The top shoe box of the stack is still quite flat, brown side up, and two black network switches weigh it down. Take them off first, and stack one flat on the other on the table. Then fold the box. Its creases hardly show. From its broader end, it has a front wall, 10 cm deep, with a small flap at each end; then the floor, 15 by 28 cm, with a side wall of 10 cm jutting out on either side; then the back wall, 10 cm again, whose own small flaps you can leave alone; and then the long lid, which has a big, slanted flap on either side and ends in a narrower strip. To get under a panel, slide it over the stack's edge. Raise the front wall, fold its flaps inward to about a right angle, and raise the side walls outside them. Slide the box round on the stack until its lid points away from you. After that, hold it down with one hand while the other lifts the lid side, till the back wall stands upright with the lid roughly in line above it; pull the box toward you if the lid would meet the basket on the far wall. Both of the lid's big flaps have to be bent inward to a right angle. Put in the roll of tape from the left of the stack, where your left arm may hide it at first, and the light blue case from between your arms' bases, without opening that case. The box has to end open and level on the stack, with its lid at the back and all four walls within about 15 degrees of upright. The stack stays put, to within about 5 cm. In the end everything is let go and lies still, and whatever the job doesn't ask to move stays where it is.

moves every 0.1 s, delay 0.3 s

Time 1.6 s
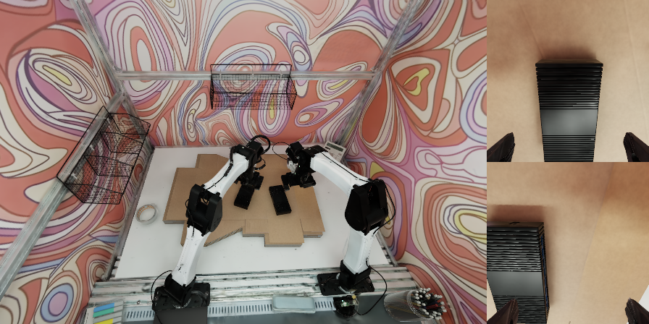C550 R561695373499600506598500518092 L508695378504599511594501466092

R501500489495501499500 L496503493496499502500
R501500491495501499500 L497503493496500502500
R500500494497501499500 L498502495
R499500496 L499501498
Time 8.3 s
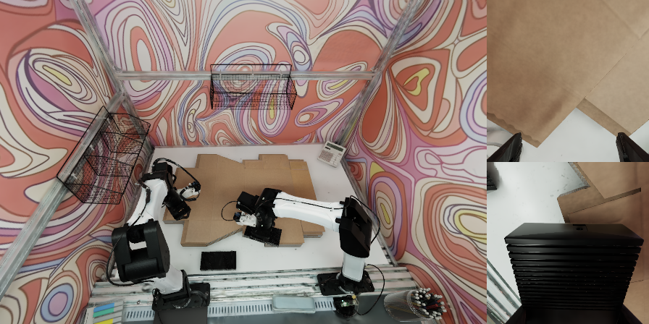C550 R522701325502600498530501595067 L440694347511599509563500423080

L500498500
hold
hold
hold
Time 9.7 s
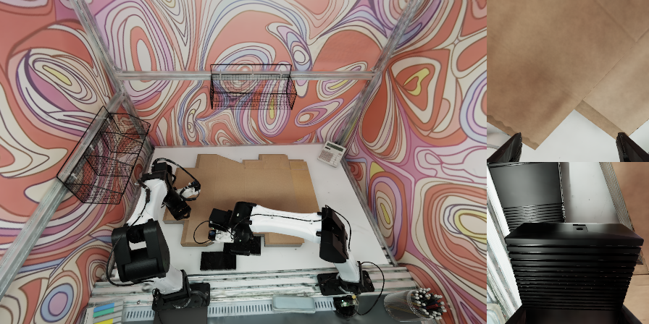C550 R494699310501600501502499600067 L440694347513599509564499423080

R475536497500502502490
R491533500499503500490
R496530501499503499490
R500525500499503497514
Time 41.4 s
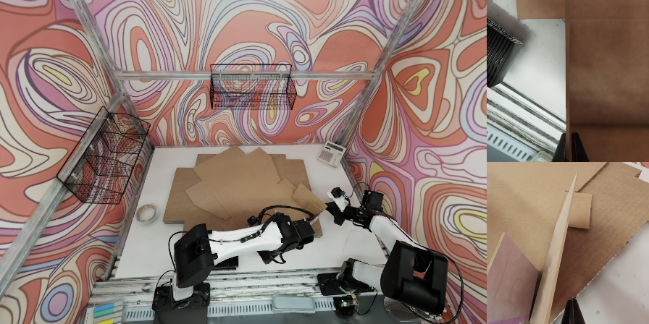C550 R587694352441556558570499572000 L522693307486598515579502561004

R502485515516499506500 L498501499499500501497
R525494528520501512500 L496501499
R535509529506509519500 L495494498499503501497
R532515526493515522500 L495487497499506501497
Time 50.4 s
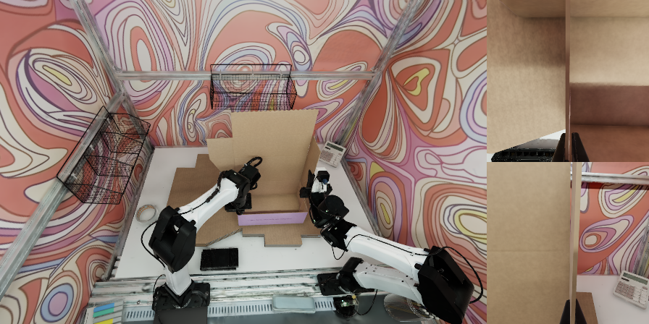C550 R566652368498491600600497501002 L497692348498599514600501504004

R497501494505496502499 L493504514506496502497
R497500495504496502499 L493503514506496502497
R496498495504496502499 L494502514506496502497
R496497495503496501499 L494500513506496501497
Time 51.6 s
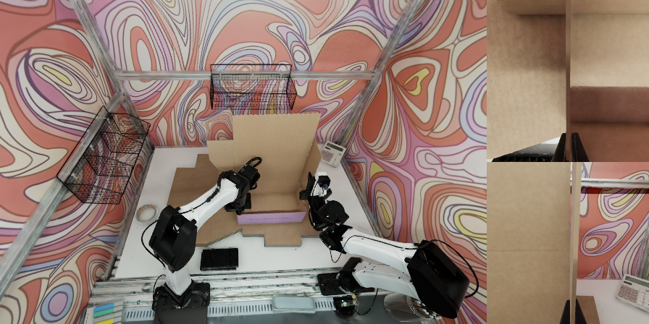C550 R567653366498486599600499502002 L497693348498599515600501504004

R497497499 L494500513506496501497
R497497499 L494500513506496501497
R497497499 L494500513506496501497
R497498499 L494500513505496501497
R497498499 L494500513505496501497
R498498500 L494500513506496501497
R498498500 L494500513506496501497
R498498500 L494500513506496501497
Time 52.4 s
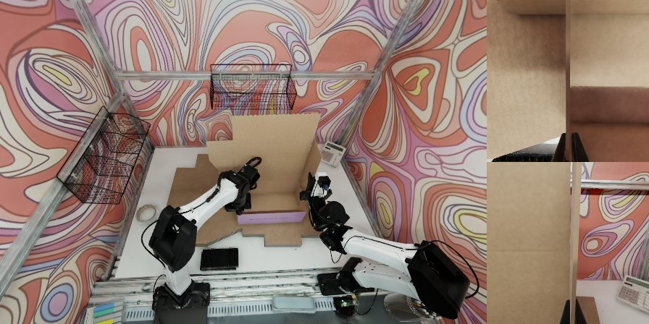C550 R566653366497486599600498503002 L497693348498599515600501504004

R498498500 L494500513506496501497
R498499500 L494500513505496501497
R498499500 L494500513506496501497
R498499500 L494500513506496501497
R498499500 L494500513505496502497
L494500513505496502497
L494500513506496501497
L494500513506496501497
L494500513506496502497
L494500513506496502497
R500500496 L498500505505496501497
R502501492500501500499 L501500498505496501497
R501501489 L501500498505496502497
R503501488500501501499 L500500501505496502497
R503500491 L497501498502497503537
R503500494501500501499 L493502493500497504537
R506500498 L493480491500498504527
R520500502501508500499 L495453494502500502500
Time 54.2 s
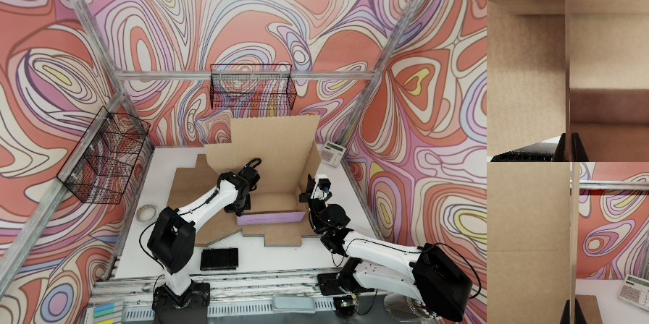C550 R563653362491486599600499509002 L496695346495599514600504507027

R524499503501511500499 L504435510513505496500
R525499503501512499499 L511429525522509490500
R524502503500512497499 L510435530532516484500
R521503503499511496499 L507436532539522480500
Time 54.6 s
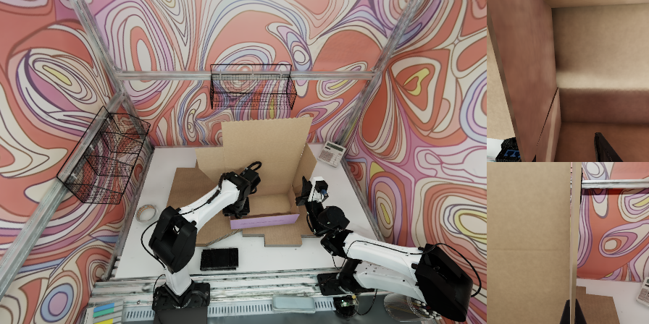C550 R560652361486485598599502514002 L494690343490599510599510507042

R517502502499509497499 L495437526546528475506
R514500501500508498499 L486438523550532473506
R511499501500506500499 L474434525558534475506
R507500500500504500499 L470425529566536478500
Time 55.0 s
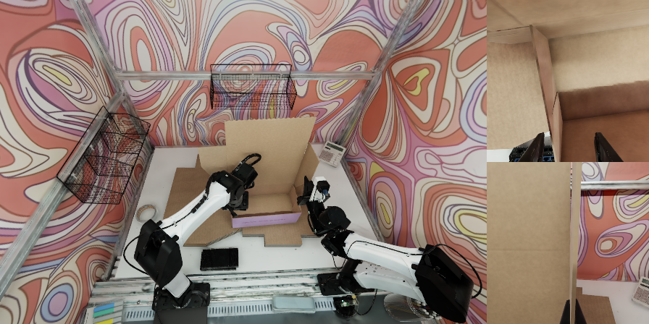C550 R562653362489485598599500511002 L493679346508594533599496490045

R504499500 L470421528570536482500
L472419523570536485500
L483424515562533487500
R499498500 L491428507554530488500
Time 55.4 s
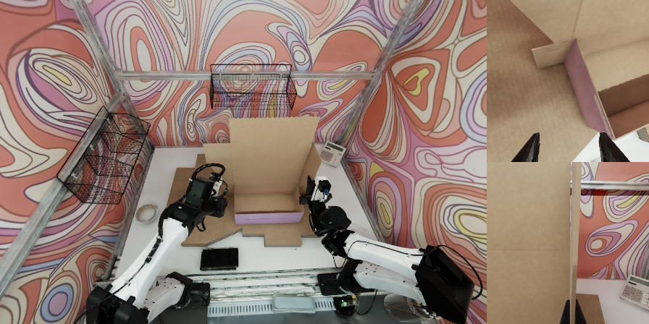C550 R565653362495485599600499505002 L476673348536568563592485464050

R499498500 L500433502548529491500
R499498500 L502439500544527493500
L504448504535528494500
L506453507529530495500
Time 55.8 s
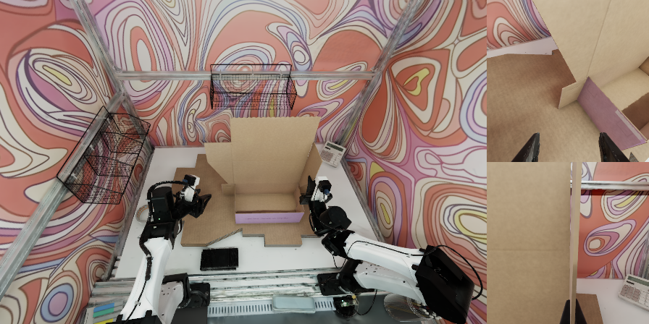C550 R566653362495486599600499504002 L466665353557534575581488443050

L509453513525531495500
L509447518524531496500
L508447522524528497500
L507452523522525497500
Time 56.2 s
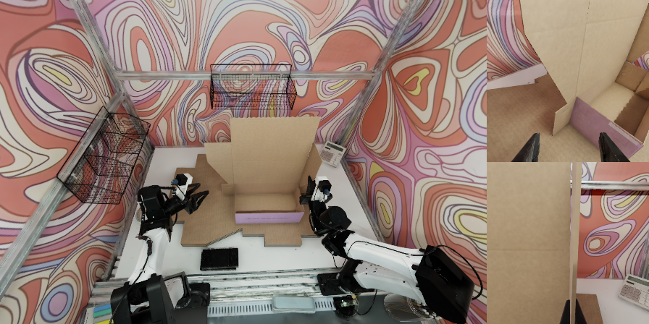C550 R566653362495485599600499504002 L465664358576516563565487425050

L509463521519518498500
L511469520516513500500
L519470514515508502500
L524470512514504503500
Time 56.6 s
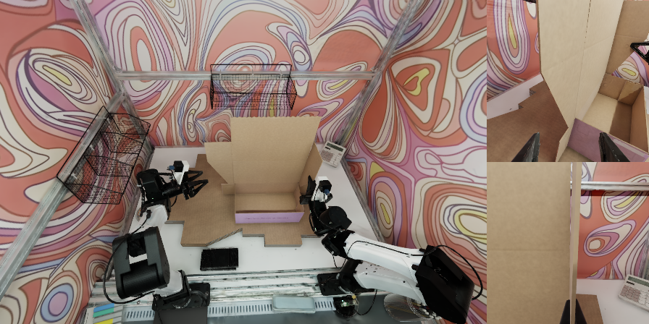C550 R566653362495485599600499504002 L465659368589504546546488412050

L528473505513503503500
L528476504512502502500
L520477499511502502474
L512477496512502502474
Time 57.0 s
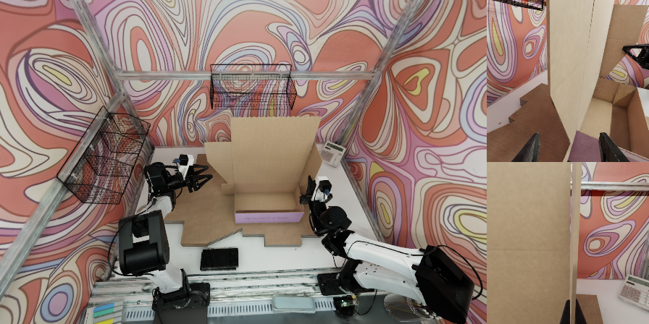C550 R566653362495485599600499504002 L473658372593503538538490408050

L505476494512501501470
L503476491512500501484
L501476494512495502484
L500476498512491502493
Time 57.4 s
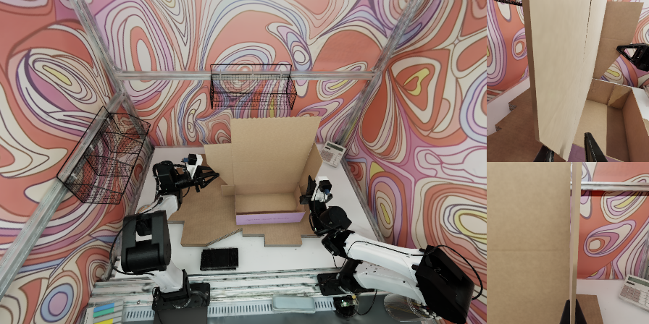C550 R566653362495485599600499504002 L478658371594503535535489407016

L498475497511480502500
L497479495507470502500
L498482488505460502500
L498484486503454502500
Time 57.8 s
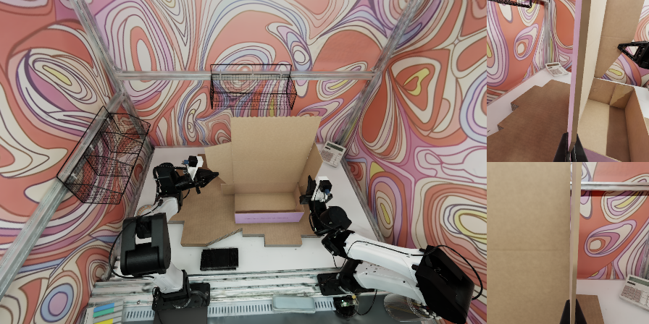C550 R565653362495485599600500505002 L478659370592504540540492409002

L500483486504450501499
L498481489506447501499
R497499500 L497474492507444497499
R495499499500497499499 L494468493510443494499
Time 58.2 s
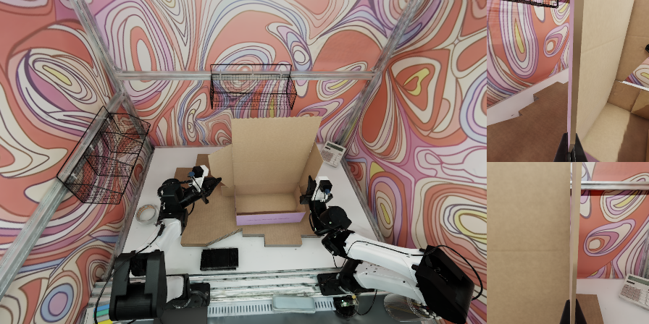C550 R567653362497485599600500503002 L483658361572507569569496428002

R493499499501496499499 L493468494510442493499
R492499499501496499499 L493467492510442492499
R492499499500496500499 L492469493509447494499
R493499499500496501499 L490469494508453496499
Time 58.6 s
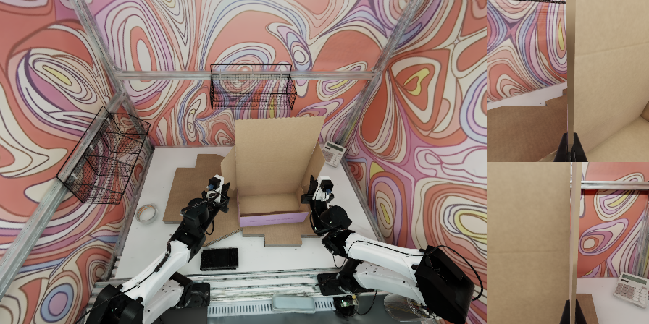C550 R568653363500485599600500500002 L490659357535508593594498465002

R490511500496494497531 L493470496507468497499
R489523502490495492531 L500473497506482498499
R496524503490498491521 L500472498506491496499
R504525505490503491500 L497472499505494496499
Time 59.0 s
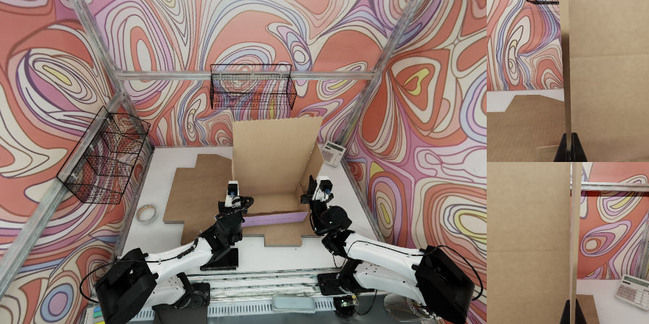C550 R565652362494484599600500506011 L495659355494506600600502506002

R509524505491506492500 L496473499505496496499
R511523505491508492500 L497473499505497496499
R512522505492508492500 L497473499505497496499
R512522505492508492500 L497473499505497496499
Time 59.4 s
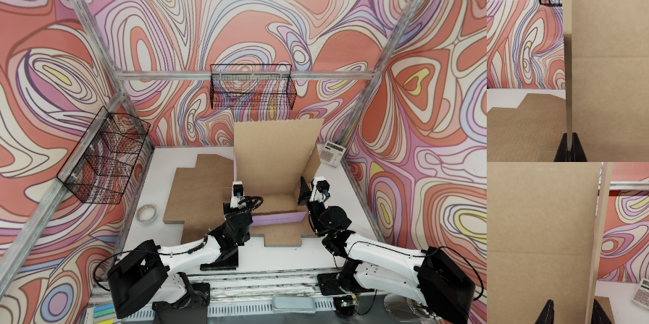C550 R561653361486485598599499514032 L495659355489505599599503511002

R512520505493508493500 L497475499505498495499
R510517504494507493500 L497480499505498494499
R509513503495506495500 L497483499504499493499
R507509502497504496500 L498485499504500492499
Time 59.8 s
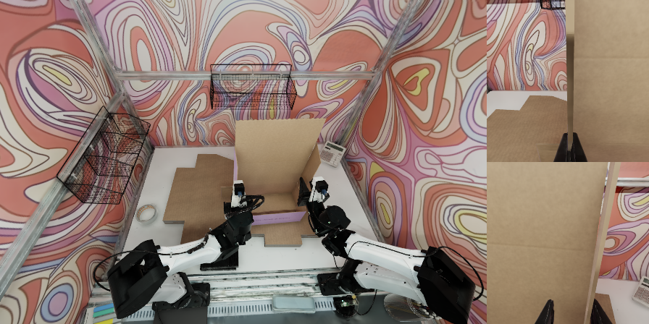C550 R561655362486489598599497514032 L496656355487504599599505512002

R504505501499502498500 L499487499504501492499
R502501500 L501491500503501493499
L501495500502501495499
L502498501501501496499
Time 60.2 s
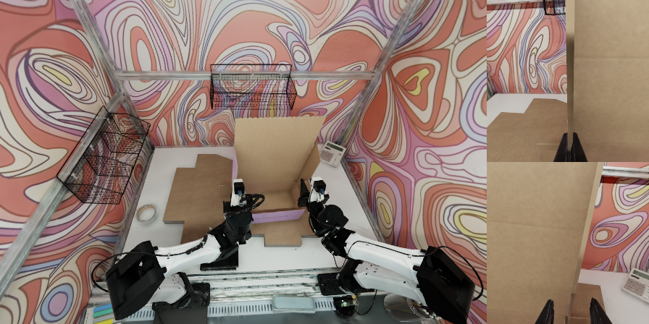C550 R564658363491493599599493509032 L494653355486502599599504514002

L501499500
L501500501
hold
R499508484493493494500 L500507500498500500531
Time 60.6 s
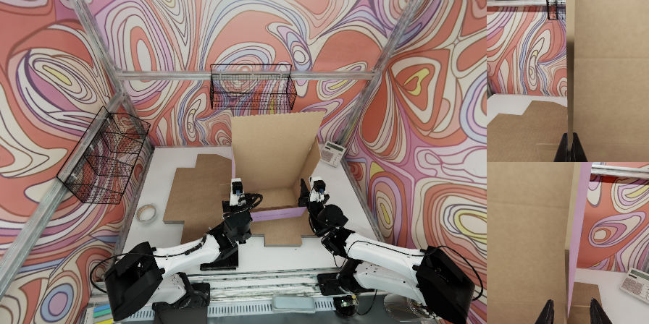C550 R564658363491493599599492508032 L494652355486501599599500514002

R498515469486486488500 L499514500496499500531
R497523458479482481506 L496531486491496501522
R492536455472480475506 L493549472486494503500
R482552458465479468511 L488562467477495504500
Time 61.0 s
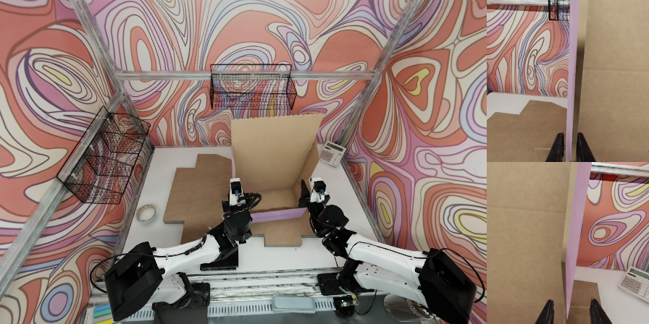C550 R565657359488496599599490511032 L494651355486500599599494514031

R479555457463478466508 L480571470470497506500
R476555449460474464514 L459575476460493506500
R477553441459471463510 L443579476452491504500
R480549436456471463515 L425581480446490509500
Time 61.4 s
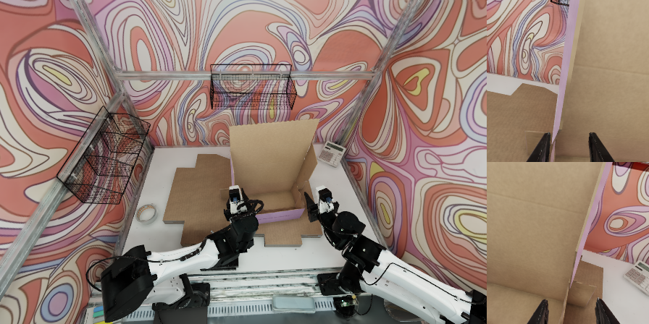C550 R561663345468525591588473538047 L496660347488516598597483515033

R485549432455473463510 L409581481441490513500
R494550422455478464511 L401575491444490512500
R501549413456482465506 L407567499451493509500
R507549397459484469500 L410562504455493507505
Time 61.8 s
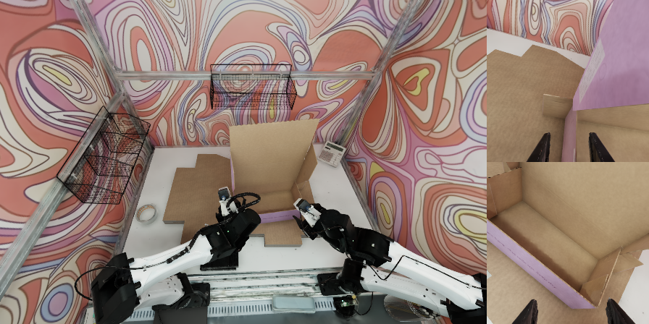C550 R552673330460563567563465570064 L482671348482546587594482528033

R510546387462485472500 L413557506458493505505
R509542388467484475500 L412557507459490504500
R508538396470483477500 L411557505460487503500
R505532419477488481500 L416558504462486503500
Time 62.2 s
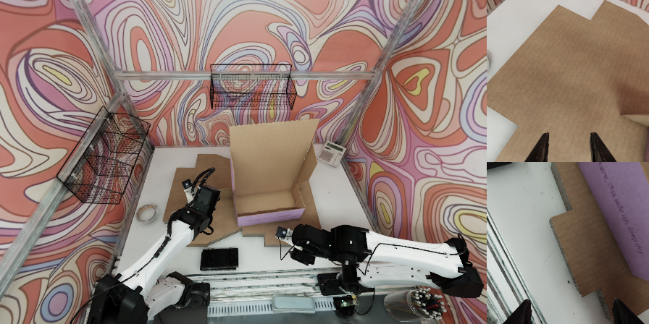C550 R547691296477595523525483595070 L444686354466576555582496557037

R502526436483490486500 L422557503465486502500
R502525458491496491500 L440549500471492501500
R505526472497499495500 L453540496476496501500
R512519487500500494500 L466530489481500500500
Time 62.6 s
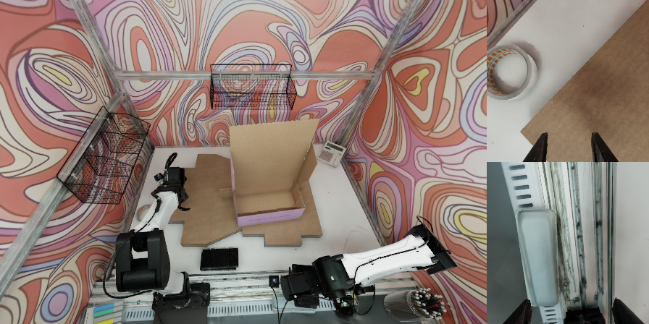C550 R547701273492600502506499600070 L417698362458586528568510573037

R518512496501500492500 L471526486483501500500
R515504500501501492500 L482523481484502499500
R514502501501501493500 L492522480485503499500
R515502501501501493500 L500520479485504498500
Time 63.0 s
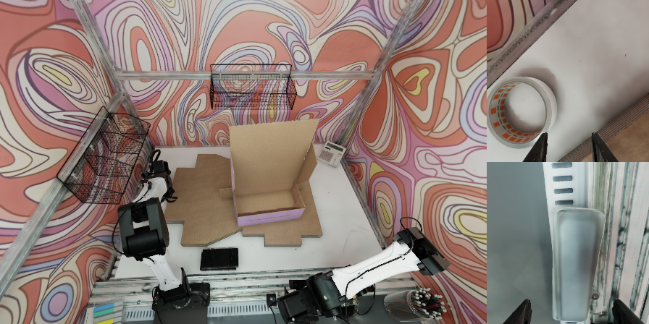C550 R547707267494600499502501600070 L401704367455588518562516577037

R515502501501501493500 L502520478486504498500
R515502500501501493500 L502520478486503499500
R515502500501501493500 L502521477485503499500
R514502501501500493500 L502520477486502499500
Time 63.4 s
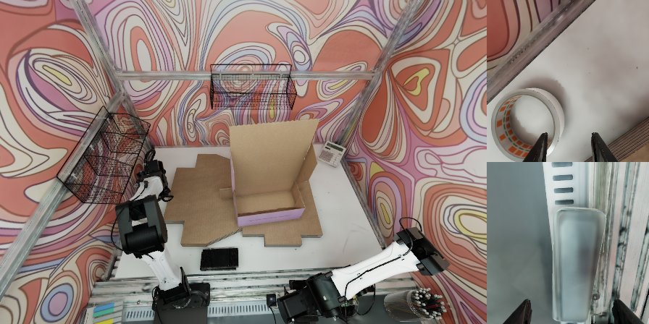C550 R547707267494600499502501600070 L400704367456588518562516577037

R511502502501500494500 L501515479488501499500
R507501501501500496500 L501509483492500500500
R504500500 L500505488495500500500
L500503492497499500500
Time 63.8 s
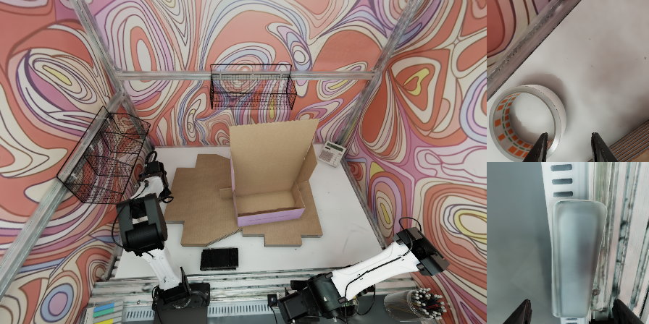C550 R550708267498600500502500600070 L401708365457590512564521574037

L499501497
hold
hold
hold
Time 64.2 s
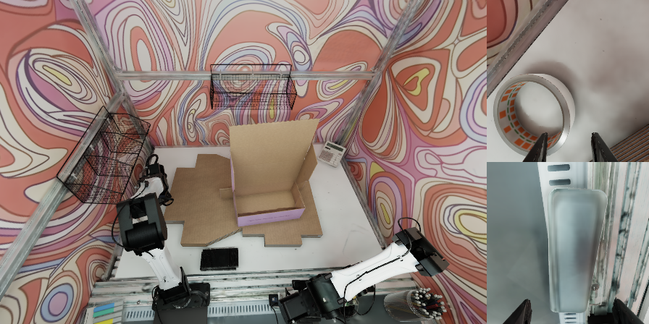C550 R551708267500600501502499600070 L401710361458590507565524572037

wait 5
R488510499498502504500 L496506505502500501500
R478520498497504507500 L493513510504501501500
R481527500498505505500 L491518508503501501500
R488529502499504503500 L493519505
R495525503500503501500 L494516503501502500500
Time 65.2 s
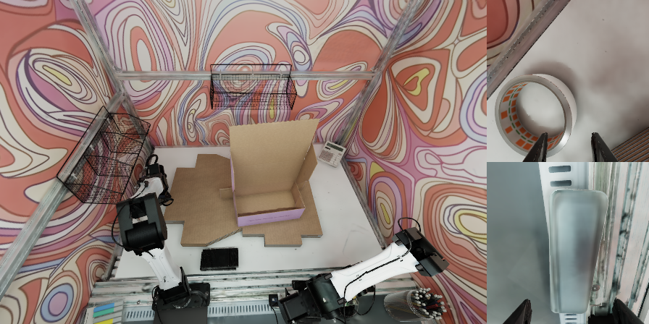C550 R549709266498600500502500600070 L400711362457590508564524573037

R499522503500502500500 L495513503500502500500
R502515503500502499486 L497509502500502500481
R504509504501501498486 L500506500499501499481
R502505503500501499460 L502503500500502499480
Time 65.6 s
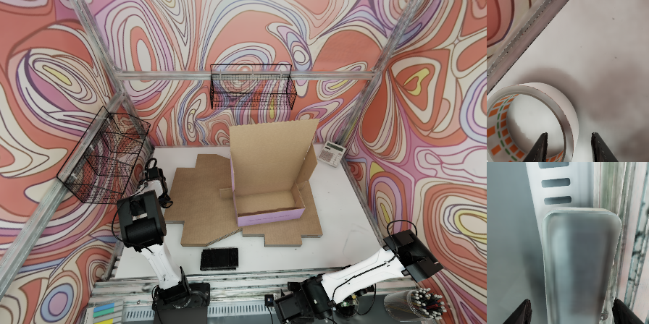C550 R548717267499600500505500600070 L397716362457590508563524574037

R502504503500501499460 L502502500500502499490
R502504503500501499460 L502502500500502499495
R502504503501501499460 L503502499
R502504503501501499460 L503502499
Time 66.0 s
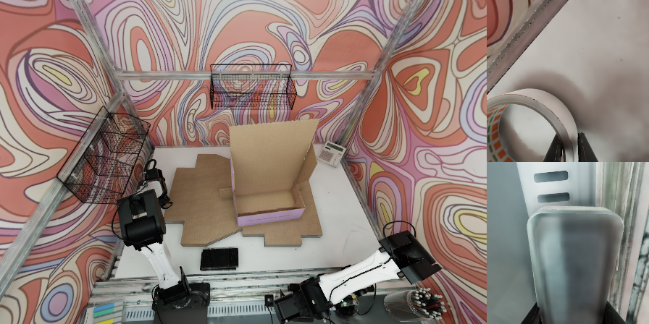C550 R548719267499600500505500600049 L397717362457590508563524574010

R502504503 L503502499
R505504504501501498490 L503503496498501499490
R508503504501501496490 L504503493497500498490
R513496505502501494490 L513494486496499498491
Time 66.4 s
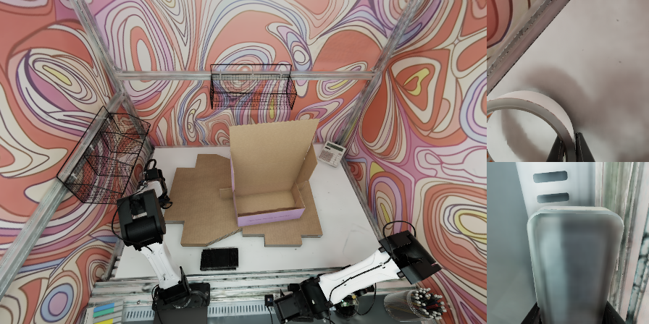C550 R548719267499600500505500600049 L397717362457590508563524574010

R517488506502501492490 L521484479494499498491
R518477507502500492490 L532475472493504498491
R517466507502499493490 L539466471494509498491
R510458509503497497490 L552460463494518499491
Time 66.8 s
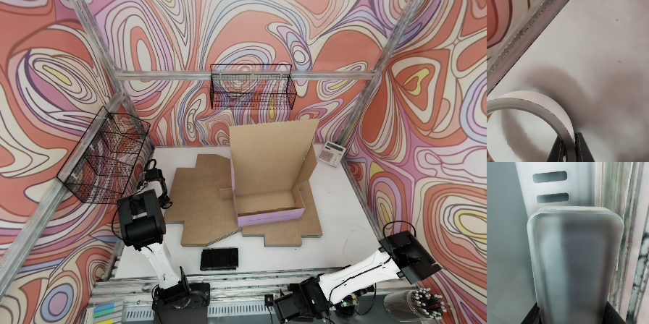C550 R549719267501600500505499600049 L398717360457590505563525573010

R506456513503495500490 L561459454492525499491
R509462521505493500490 L570460441490529499491
R514468529508490500490 L579463433487531497491
R518472536510489500490 L575463433488530499491
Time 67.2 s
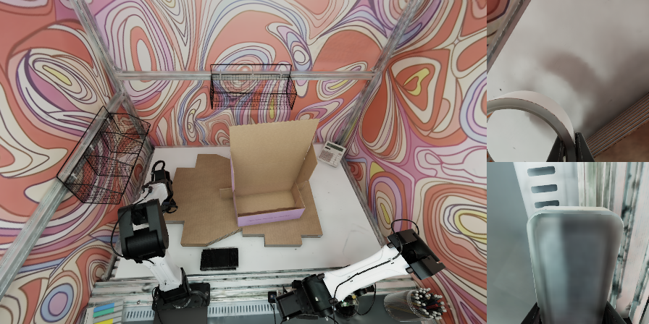C550 R552709269505600502506498600049 L411707350458590506572530562010

R519472539511488500490 L570462434490528500491
R519473541511487500490 L566463435490527500491
R520474542511487499490 L563464434489527501491
R520474542511486499490 L567465447490533500491
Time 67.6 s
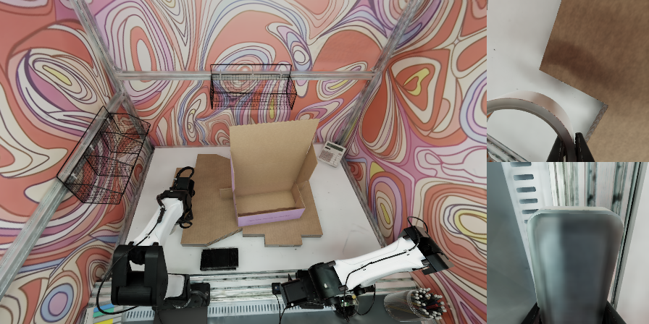C550 R555702278503600507501493600049 L439695334463592514591532528010

R519473541511486499490 L572463461492539498491
R518473541511486499490 L568469477492543497491
R517473541511486500490 L561477486491547498491
R516473541512487500490 L554483491490548499491
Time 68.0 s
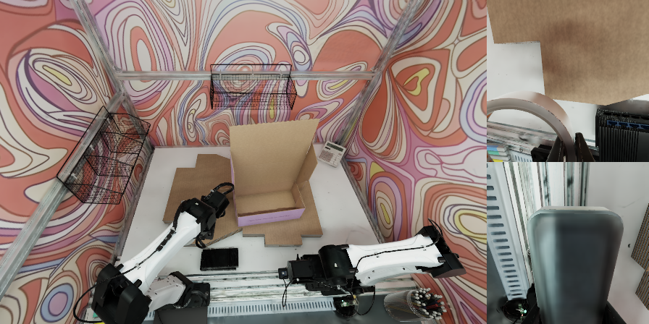C550 R561696291502599515495485599049 L465685320472593522594532485010

R515472541512486501490 L553484493490549499491
R514472541512486501490 L555482493490550498491
R514472541512487501490 L554482492490551499491
R513473539512487501490 L552482492491550499491
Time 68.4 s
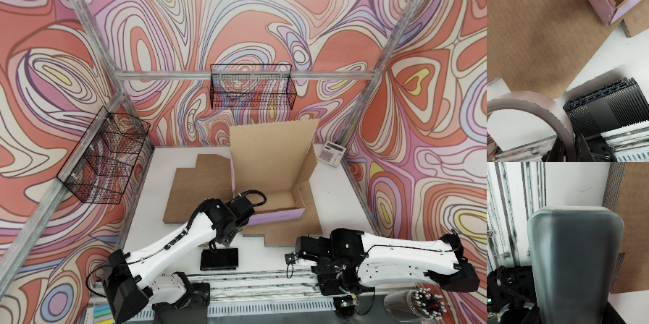C550 R566690303500597523490477597049 L484680318485596523577527441010

R510473538512487501490 L549482492492549499491
R509475533511493502490 L541483495495536499491
R509477529510499503490 L533485498497524498491
R504482519508500503490 L520488497498513498491
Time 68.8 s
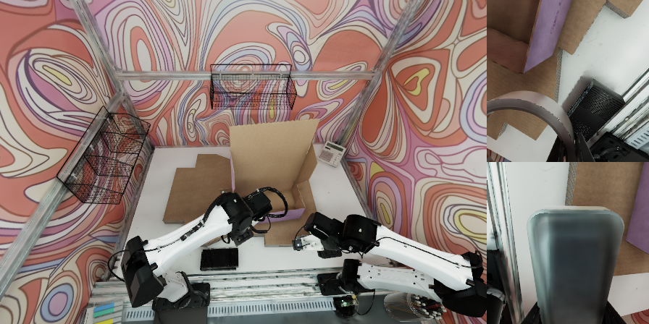C550 R571685315498595530487470595049 L500676318495598519541519411010

R499485512506498503490 L511490496499507498491
R495487507505496503490 L505491494499504498491
R495487507505497503490 L504491495499503498491
R494487506505497503490 L505491495500502498491
